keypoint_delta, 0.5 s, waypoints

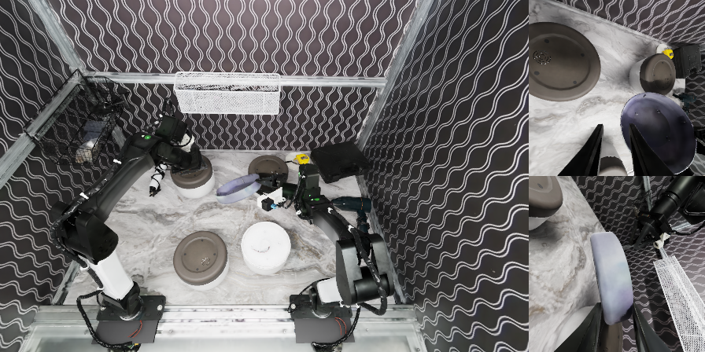R 1 666 489, -90 23 36, -5 -90 43, 39. L -209 643 549, 35 84 40, 92 -40 3, 33. Camera 885, 2 78 62, 100 -3 0

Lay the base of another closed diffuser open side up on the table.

R484512521500447542500465486 L520519502500501502492503498
